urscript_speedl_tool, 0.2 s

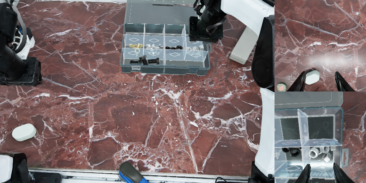R 204 629 590, -5 96 27, 100 7 -5, 37. L -291 565 386, 2 96 28, 100 0 -5, 49. Camera 708, 0 85 53, 100 0 0

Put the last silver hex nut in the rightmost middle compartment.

speedl(in_tool([-0.128, -0.135, -0.187, 0.11, -0.02, -0.01]), a=5) # right
rq_move(122) # right
speedl(in_tool([0.000, 0.000, 0.000, 0.00, 0.00, 0.00]), a=5) # left
rq_move(121) # left
